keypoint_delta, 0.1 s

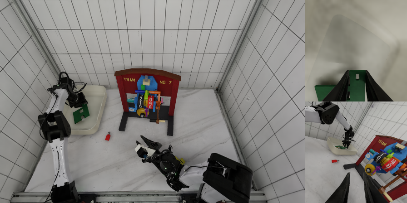R -56 697 346, -68 -6 73, 64 -53 56, 28. L -465 841 687, 17 92 35, 87 -31 39, 35. Camera 880, 0 76 64, 100 0 0

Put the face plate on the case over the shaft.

R500500500497502498503498503 L500497499470511489530489515
